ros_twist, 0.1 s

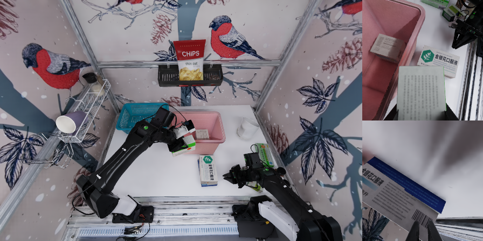R 163 -184 69, 22 62 -76, -83 -29 -48, 9. L 248 45 288, 18 -64 -75, -95 -31 3, 39. Camera -122 61 886, 65 0 -76, -1 -100 0

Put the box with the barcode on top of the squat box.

right_twist: {linear: {x: 0.000, y: 0.000, z: 0.000}, angular: {x: -0.02, y: 0.01, z: 0.02}}
right_gripper: {position: 0.000}
left_twist: {linear: {x: 0.095, y: -0.052, z: 0.071}, angular: {x: -0.02, y: -0.03, z: 0.34}}
left_gripper: {position: 0.034}
